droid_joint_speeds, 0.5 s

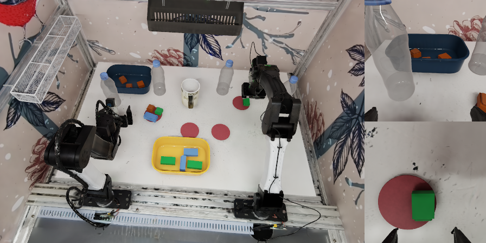R joints 2 135 120 -60 1 0, 522 -298 70, 25 -2 -97, 1 -100 3, 54. L joints -1 89 13 65 -6 0, 372 315 116, 97 9 -22, 9 -100 -2, 91. Camera -192 -7 946, 53 3 -85, 7 -100 1

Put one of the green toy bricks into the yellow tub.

[0.00, 0.02, 0.03, -0.03, 0.01, 0.00, 0.39, 0.00, 0.00, 0.00, 0.00, 0.00, 0.00, 0.00]
